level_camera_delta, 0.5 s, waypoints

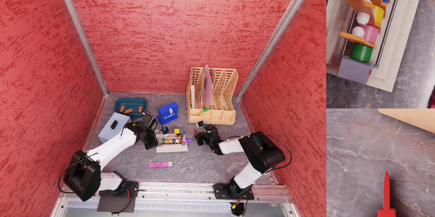R 257 858 468, -27 69 67, 93 0 37, 29. L -28 752 358, 40 90 17, 34 3 -94, 31. Camera 872, 2 77 63, 100 -2 0

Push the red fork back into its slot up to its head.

R500499502501501501499 L481538417493530513508
